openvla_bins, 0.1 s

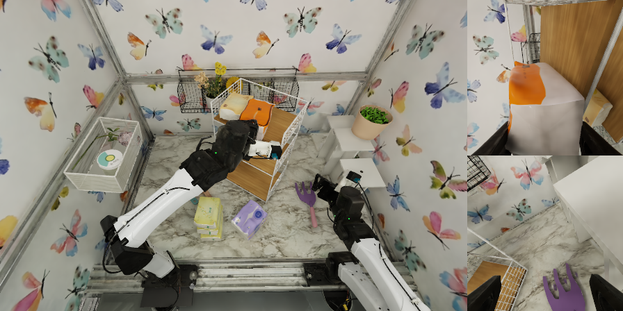R 379 106 791, 11 -53 84, 88 44 17, 89. L 58 -78 630, 41 -51 76, -10 80 59, 59. Camera 878, -1 -63 -77

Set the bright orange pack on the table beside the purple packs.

128 128 128 128 128 128 255 128 126 126 130 129 128 134
